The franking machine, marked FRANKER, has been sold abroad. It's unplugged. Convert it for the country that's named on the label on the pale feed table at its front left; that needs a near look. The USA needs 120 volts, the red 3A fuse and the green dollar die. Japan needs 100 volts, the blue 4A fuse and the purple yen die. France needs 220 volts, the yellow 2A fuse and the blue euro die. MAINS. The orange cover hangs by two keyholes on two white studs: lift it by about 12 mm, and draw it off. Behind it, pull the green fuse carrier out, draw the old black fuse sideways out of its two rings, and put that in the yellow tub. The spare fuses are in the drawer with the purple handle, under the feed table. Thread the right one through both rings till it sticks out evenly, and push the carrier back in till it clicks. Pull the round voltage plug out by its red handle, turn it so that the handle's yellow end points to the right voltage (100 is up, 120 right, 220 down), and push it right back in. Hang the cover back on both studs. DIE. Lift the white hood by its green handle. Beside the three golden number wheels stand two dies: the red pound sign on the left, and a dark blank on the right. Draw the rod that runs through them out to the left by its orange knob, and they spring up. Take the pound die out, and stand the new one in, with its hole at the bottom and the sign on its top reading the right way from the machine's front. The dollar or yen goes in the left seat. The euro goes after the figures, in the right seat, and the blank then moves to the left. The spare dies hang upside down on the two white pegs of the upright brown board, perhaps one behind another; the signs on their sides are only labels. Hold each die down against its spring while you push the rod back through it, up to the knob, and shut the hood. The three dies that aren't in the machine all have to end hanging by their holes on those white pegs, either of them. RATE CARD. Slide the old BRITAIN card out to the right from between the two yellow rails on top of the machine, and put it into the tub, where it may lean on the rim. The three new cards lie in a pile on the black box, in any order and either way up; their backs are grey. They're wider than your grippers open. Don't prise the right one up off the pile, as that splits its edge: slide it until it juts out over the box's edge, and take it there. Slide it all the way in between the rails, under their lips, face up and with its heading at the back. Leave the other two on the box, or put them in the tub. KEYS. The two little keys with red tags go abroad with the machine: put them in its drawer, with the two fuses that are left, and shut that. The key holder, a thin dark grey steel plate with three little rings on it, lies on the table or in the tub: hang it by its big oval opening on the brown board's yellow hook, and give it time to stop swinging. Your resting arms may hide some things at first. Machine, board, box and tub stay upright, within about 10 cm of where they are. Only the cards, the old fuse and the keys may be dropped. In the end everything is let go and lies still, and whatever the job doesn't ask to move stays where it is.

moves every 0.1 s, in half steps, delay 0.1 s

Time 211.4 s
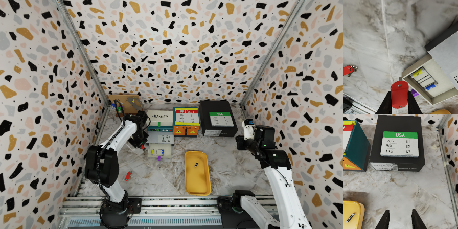C551 R591666342498572570600501502030 L457699348498600497565503576021

L515484508503526500500
L508484507503514500500
L505484507503508500500
L505484507
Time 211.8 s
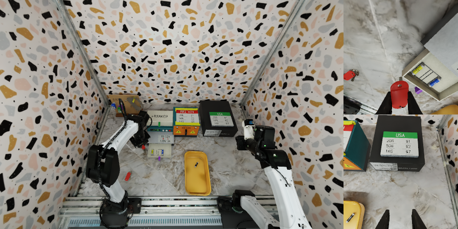C551 R591666342498572570600501502030 L459699348498600497574503567021

L505484507
L505488507
L503492503
hold
